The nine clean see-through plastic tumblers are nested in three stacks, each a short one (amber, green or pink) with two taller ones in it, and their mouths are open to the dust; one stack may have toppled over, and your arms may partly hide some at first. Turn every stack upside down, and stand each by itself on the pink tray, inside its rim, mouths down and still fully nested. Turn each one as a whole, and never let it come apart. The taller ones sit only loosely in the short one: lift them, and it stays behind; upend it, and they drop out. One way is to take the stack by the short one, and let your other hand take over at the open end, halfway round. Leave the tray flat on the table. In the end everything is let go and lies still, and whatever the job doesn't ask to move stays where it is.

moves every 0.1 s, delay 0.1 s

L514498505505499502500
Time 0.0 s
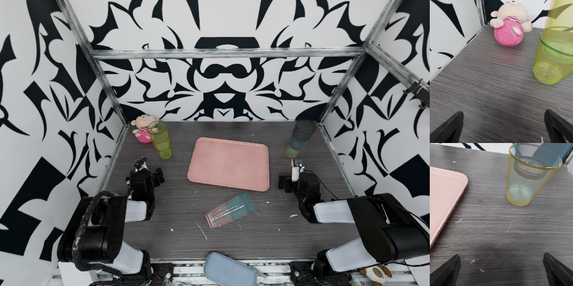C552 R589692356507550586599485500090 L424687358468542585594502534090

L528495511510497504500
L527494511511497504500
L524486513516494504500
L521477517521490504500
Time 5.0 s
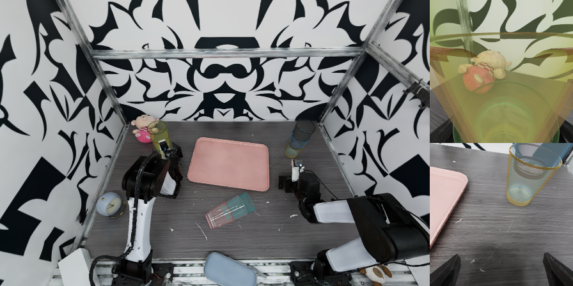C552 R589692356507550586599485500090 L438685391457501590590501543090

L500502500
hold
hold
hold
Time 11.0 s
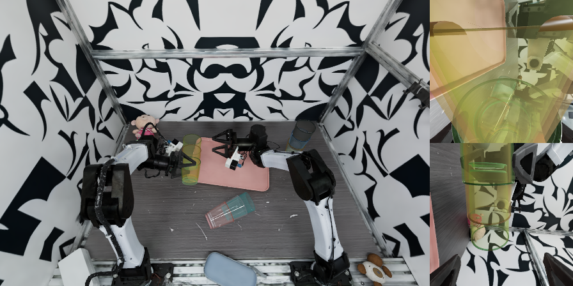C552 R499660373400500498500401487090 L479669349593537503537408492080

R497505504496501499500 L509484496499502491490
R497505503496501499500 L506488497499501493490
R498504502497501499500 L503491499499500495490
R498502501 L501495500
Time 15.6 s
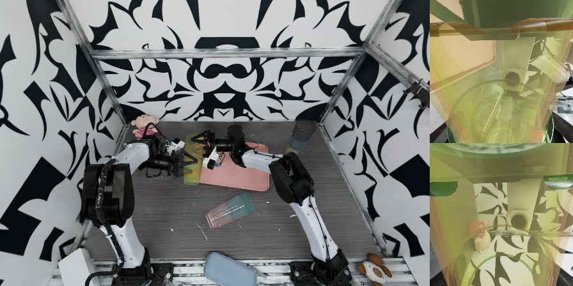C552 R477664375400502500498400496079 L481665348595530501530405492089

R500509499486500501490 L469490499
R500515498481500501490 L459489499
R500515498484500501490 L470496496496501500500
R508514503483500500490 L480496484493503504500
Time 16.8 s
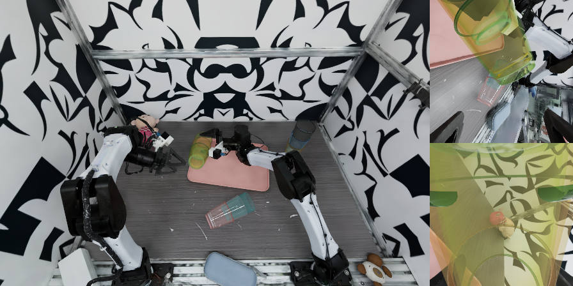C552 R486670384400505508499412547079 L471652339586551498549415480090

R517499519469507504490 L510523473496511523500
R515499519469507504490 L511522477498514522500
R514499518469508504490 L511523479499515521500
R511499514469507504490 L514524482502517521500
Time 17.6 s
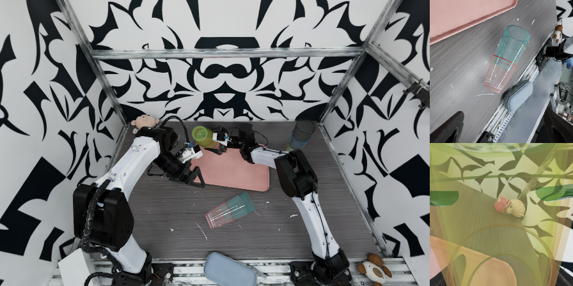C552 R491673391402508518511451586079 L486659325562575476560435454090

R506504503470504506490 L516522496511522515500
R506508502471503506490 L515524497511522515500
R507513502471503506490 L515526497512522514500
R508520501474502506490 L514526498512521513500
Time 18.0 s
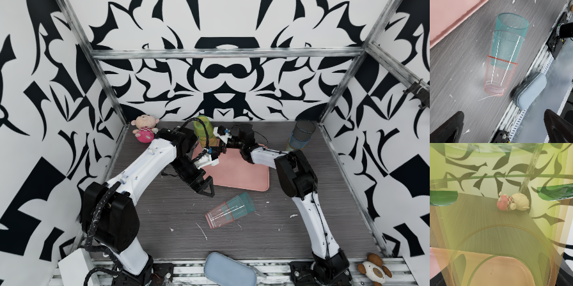C552 R491674392402509519516477596079 L494662321549582472552446433090

R508524501477502506490 L513526499513520513500
R508526501485501505490 L510525501511517512500
R507524501493501504490 L506524503509513510500
R506518500499500504490 L502523505507509509500
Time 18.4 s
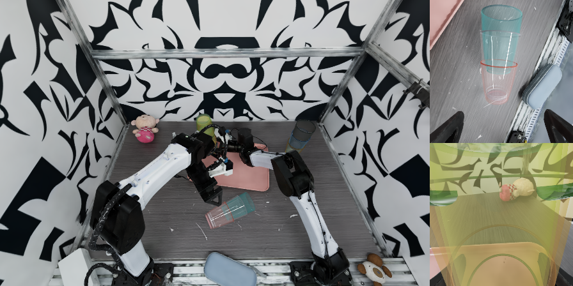C552 R492684392402511519519502598079 L501666317539588472539457419090

R505510500503500504490 L500522505506507509500
R505499501505500504490 L497520504503504509500
R505495501506500504490 L496523503501503509500
R504497501506500504490 L495525502500501508500
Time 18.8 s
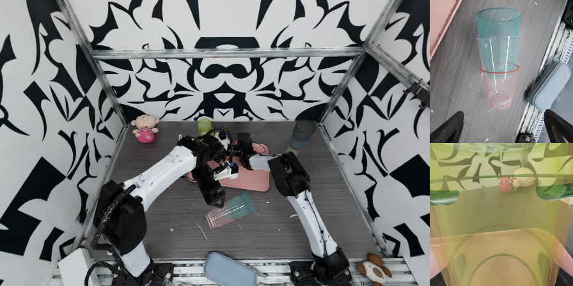C552 R492691392403512519520506598079 L503667317536590475534462414090

R504500501505500504490 L495526501500501508500
R505502501505500503490 L495526499500500508500
R505504501504500502490 L496525500500500508500
R505506501503500502490 L496525501500500508500
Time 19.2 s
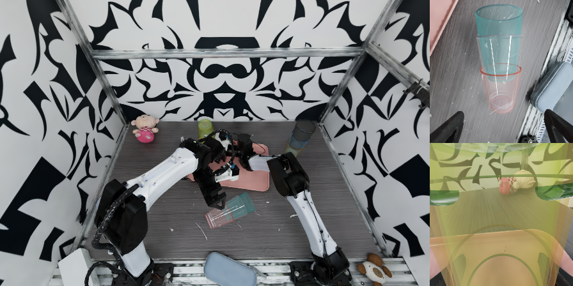C552 R492691392402510519520504598079 L504670317536590475533463413090

R505506501503500502490 L495522501500499508500
R505506501 L494521501499499508500
R505506501 L492519501499498508500
R505506501 L492518502499498508500
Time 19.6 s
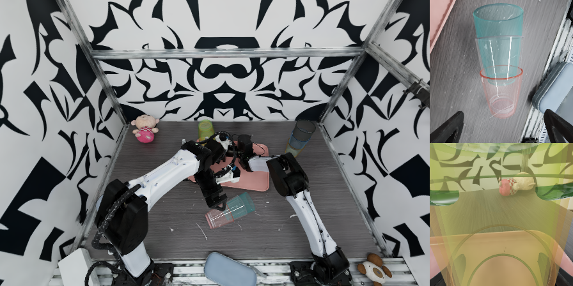C552 R492691392402508519520501598079 L505672317536590475531463412090

R505506501 L492518501498498509500
R505506501 L492517501498498509500
R505505501 L493514500499499507500
R504505501 L494509500499499505500
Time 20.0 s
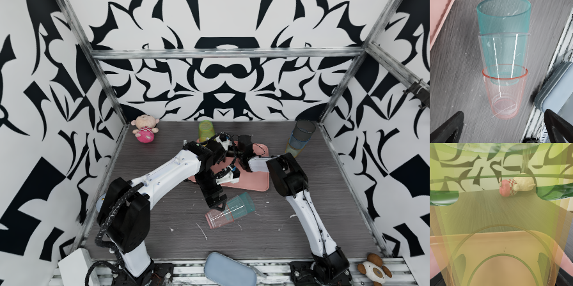C552 R492691392402507519519500598079 L504675317533591475534464413090

R504505501 L496504500
R503505501
R502505500
R501505500
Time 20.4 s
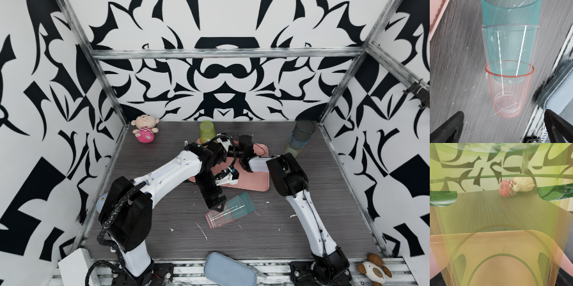C552 R493691392402506519519500598079 L503676317530592475535465413090

R501504500
R501504500
R501504500
R501504500
R501504500
R501504500
R501504500
R501504500
R501504500
R500504499
R500504499
R500504499
R500503499
R500503499
R500503499498499499514 L506510493500501499500
R500503499498500499512 L511520487
R500503499498500499511 L514529483501501498500
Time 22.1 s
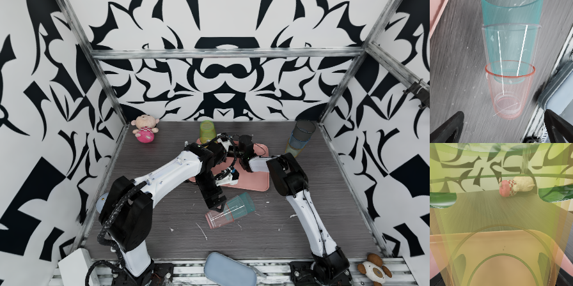C552 R493692392402507519519501598084 L503678316529592475535465413090

R498497499 L516530485502501497500
R498491497 L516525492503500496500
R502487496 L516520498503499496500
R513482494501499500500 L515517500503499496500
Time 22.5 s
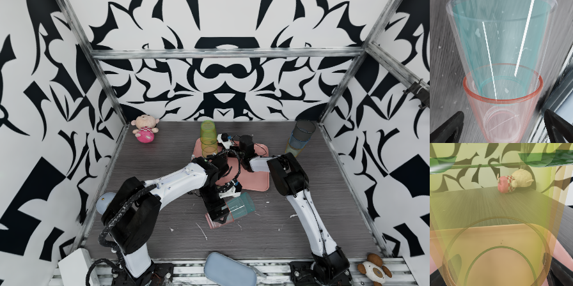C552 R494693392402508520520502598089 L506688310528592473534464413090

R522477493 L512516499502499497500
R523475494499499499500 L509513498
R522471497 L507509499
R518469498502498499500 L506505500
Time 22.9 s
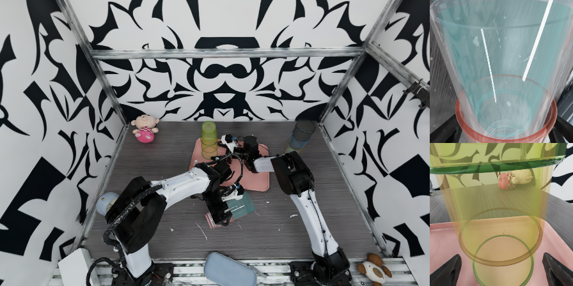C552 R501694390403511520521504598089 L508693310530592475534465413090

R514466496503498500500 L504504499
R510465496504498500500 L503504497
R507463497505497501500 L502504497
R505461498507497502500 L502504496
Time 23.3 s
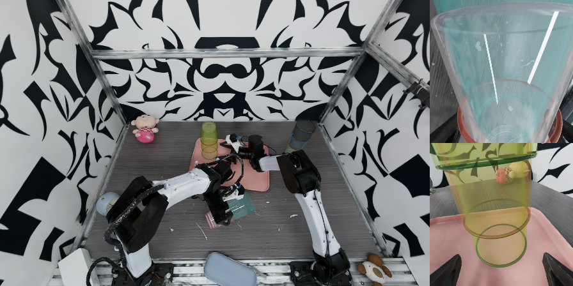C552 R506694389403516521522507597089 L509694310531592476534466412090

R505460498508497502500 L502503497
R506459498508497502500 L502503496
R505457498509497503500 L501503496
R502457499510496503500 L501503496
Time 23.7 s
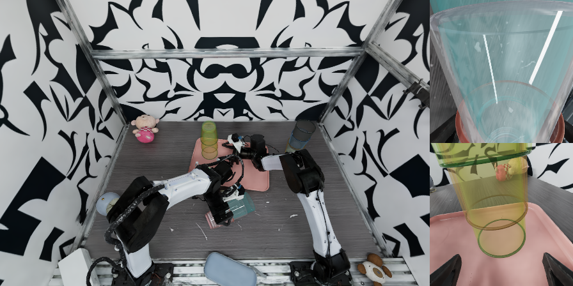C552 R509694389404518521523510597089 L510694310531592476534466412090

R499457499510496504500 L501502497
R496457500511496504500 L501502497
R496456500511496505500 L501502498
R496456500511496505500 L500501498
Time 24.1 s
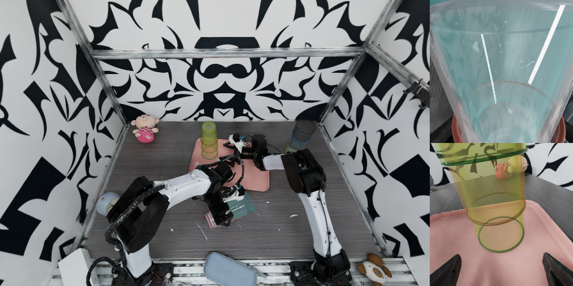C552 R510694389404519521523510597089 L510695310531592476534466412090

R496456500511496505500
R496459501510497504500
R497468501509498503500
R498482501506499502500
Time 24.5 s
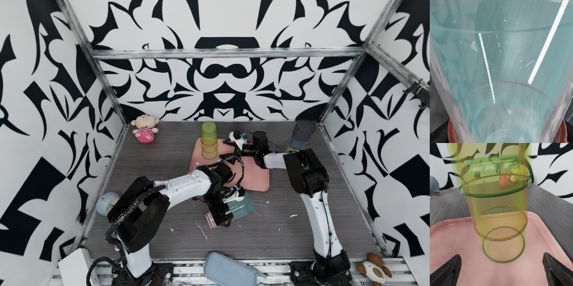C552 R510686388403516519520506598089 L510695309531592475534465413090

R498495501503500501500
R499503501
R499504501
R499505501
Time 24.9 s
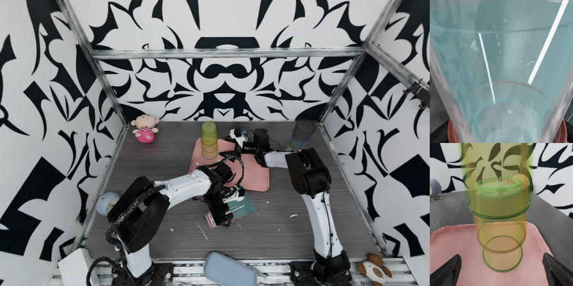C552 R509682389403513519519501598089 L510695309531592475534465413090

R499505501
R500505501
R500505501
R500505501
R500505501
R500505501
R500505501
R500504501
R500504501
R500504501
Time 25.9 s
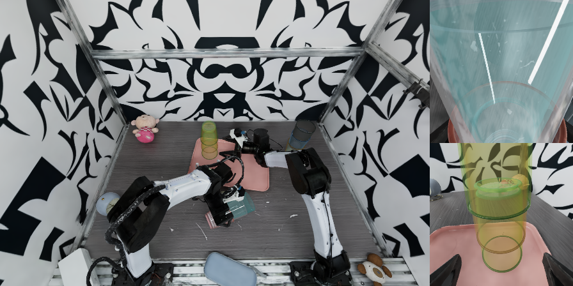C552 R509682389403513519520501598089 L510695309531592475534465413090

R500504500
R500503500
hold
hold
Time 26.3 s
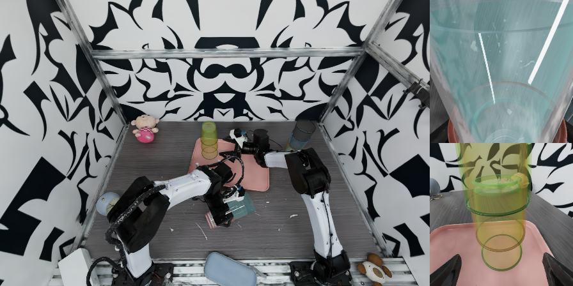C552 R509683389403513519520502598089 L510695309531592475534465413090

hold
L500500500500500500460
L500500500500500500460
L500500500500500500460
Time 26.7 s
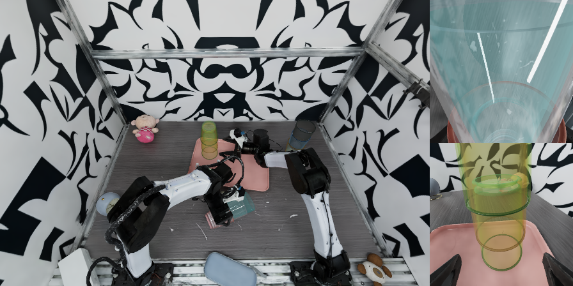C552 R509683389403513520520502598089 L510695309531592475534465413080

L500500501500500500460
L500500501500500500460
R506494496504500499500 L501494501502498496490
R511489491508500497500 L501488501503496491490
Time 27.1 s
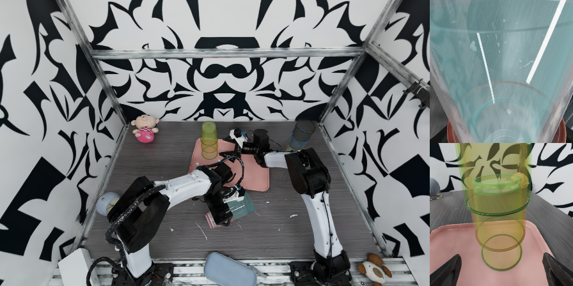C552 R509683389403513520520501598089 L510695309531592475534465413080

R517485484514500495500 L502476501506494485490
R523476480519501495500 L504465502507493480490
R526465480524501495500 L508457510507493475490
R527462480528501495500 L513454517507493471490
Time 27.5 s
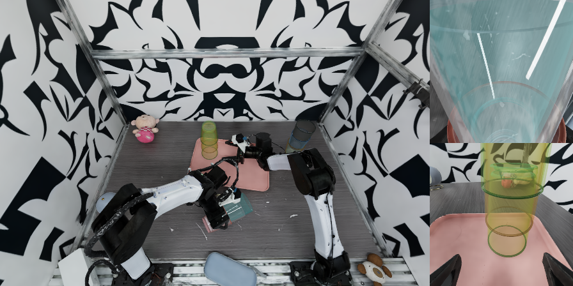C552 R514685384404517520519493598089 L507692306539590479535464413080

R527465478531501494500 L513461519503494473490
R527470476531501494500 L513468516500495476490
R527473475531501494500 L512471516497496478490
R527473476532501494500 L511472515496497479490
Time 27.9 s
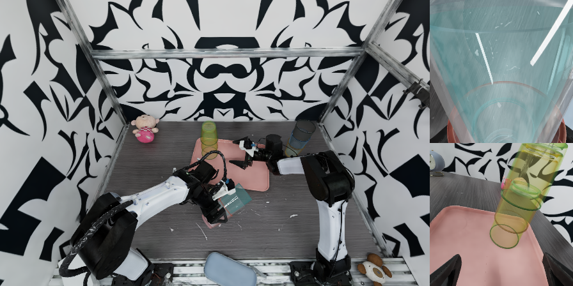C552 R522678376405517525519468593089 L508685310557580483535458417080

R527472476533501493500 L510472516494497480490
R527472475533501493500 L510473515493498481490
R527473474533501493500 L511475516492498481490
R527475473533501493500 L512475517492498482490
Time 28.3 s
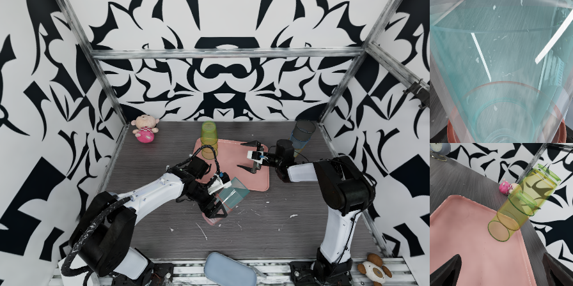C552 R530673369406516531516442580089 L508681312567571480534446423080

R526477473532501493500 L512473519492498482490
R524478472532501493500 L513471520492498482490
R522479471532501492500 L514471520491498482490
R520480469531501492500 L514471518490499482490
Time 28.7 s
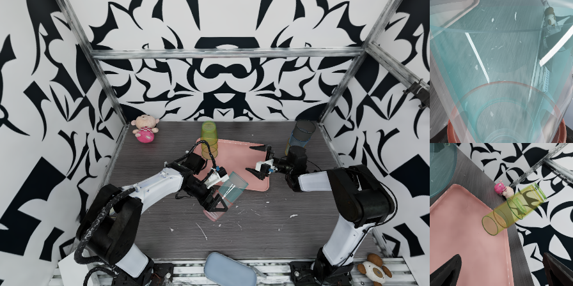C552 R538669361408513537513421560089 L509679316575562476531435431080

R518482469531502492500 L514471517489499483490
R517483469531502492500 L514470518489498483490
R515485471531503491500 L515469518487498484490
R515485472531504491500 L515469518486497485490
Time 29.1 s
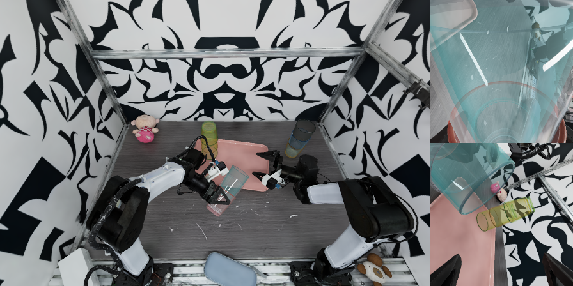C552 R543666352409510541507407536089 L512676320581552472527425440080

R513485474530504491500 L515469518483497487490
R512486476529504492500 L513470516482497489490
R509489484521504494500 L510473513486498490490
R506490487519504495500 L508474512484497491490
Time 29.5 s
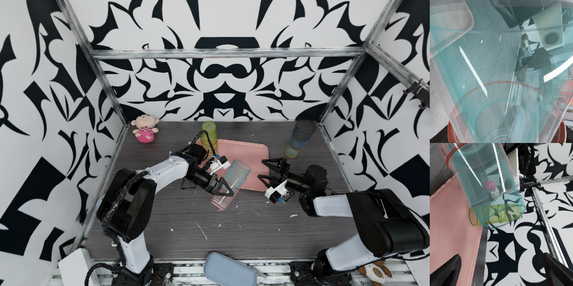C552 R546663344411506545499401511089 L515673324585543468526415454080

R503491489518504495500 L508475511483497492490
R503492490514503496500 L507477511486498492490
R499493494510502498500 L506478510489498493490
R496494498506501499500 L505479508491499493490
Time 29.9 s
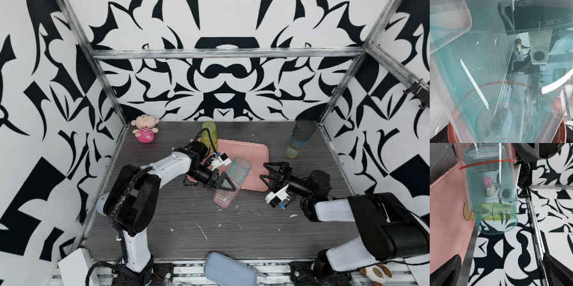C552 R547661342413503548495400496089 L517671326586538465527409467080

R493496499504501499500 L505480509493499493490
R492498500 L505480509494499492490
R492498502 L504481508494499493490
R493498504 L504481508494499493490
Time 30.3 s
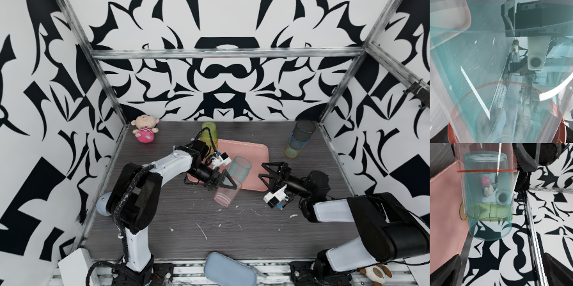C552 R545661342413502548494400493089 L518670326586536464528408474080

R495499504 L504481509496499492490
R498500502 L503482508497499492490
L503483507498499492490
L503483507499500492490
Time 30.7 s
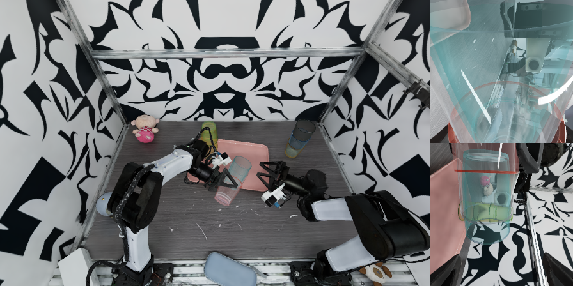C552 R544660343413502549494401492089 L518669326586535463529407478080

L503484507500500492490
L502485507500500493490
L501489504501500494490
L501494501500500496490
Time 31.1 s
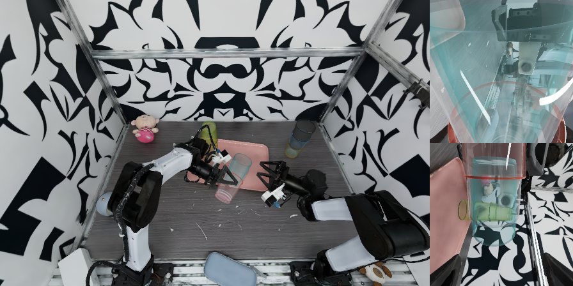C552 R544661344413502549494401492089 L518666328588531463524405479080

L501498500
hold
hold
hold
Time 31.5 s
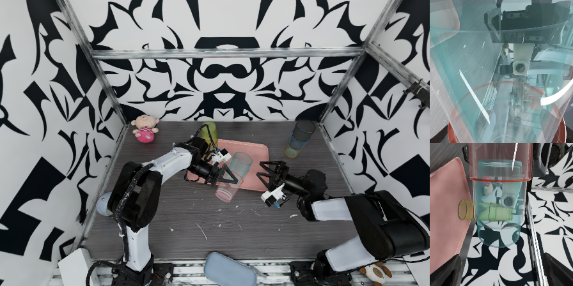C552 R544661344413502549494401492089 L519664328589528463522404480080

hold
L500502499
L500502499
L500502499
